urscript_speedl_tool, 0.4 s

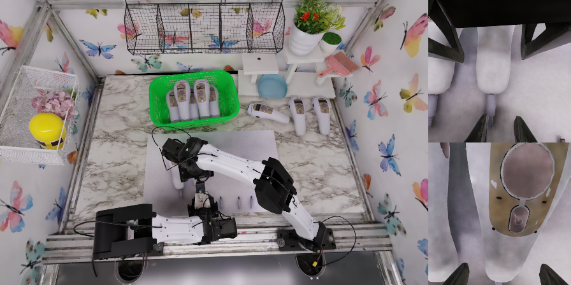R -51 838 277, 2 100 9, 98 -4 18, 69. L -29 855 197, -7 59 80, 99 -2 10, 29. Camera 894, 1 90 44, 100 -2 0

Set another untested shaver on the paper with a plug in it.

speedl(in_tool([0.033, 0.078, -0.007, -0.01, -0.04, -0.28]), a=5) # right
rq_move(69) # right
speedl(in_tool([-0.041, 0.101, -0.048, -0.07, -0.22, 0.05]), a=5) # left
rq_move(199) # left
